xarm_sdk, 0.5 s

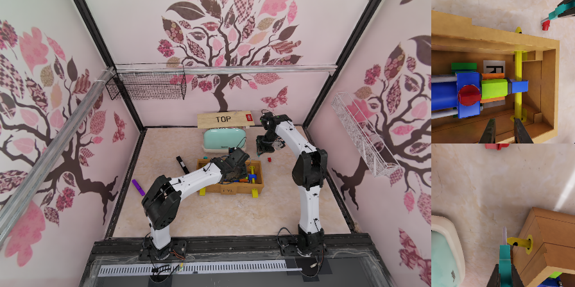R 428 -172 124, 2 22 -98, -99 -15 -5, 9. L 298 -58 135, 37 -43 -82, -5 -89 45, 17. Camera -128 71 888, 64 -1 -77, -2 -100 -1
right.set_servo_cartesian([427.5, -171.8, 123.6, -177.0, 12.4, -80.9])
right.set_gripper_position(87)
left.set_servo_cartesian([297.8, -58.4, 135.5, 151.3, -20.6, 7.7])
left.set_gripper_position(157)

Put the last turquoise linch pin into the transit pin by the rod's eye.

right.set_servo_cartesian([416.4, -146.4, 127.7, -182.8, 21.0, -85.6])
right.set_gripper_position(0)
left.set_servo_cartesian([299.6, -75.5, 149.1, 147.5, -27.1, 6.1])
left.set_gripper_position(151)
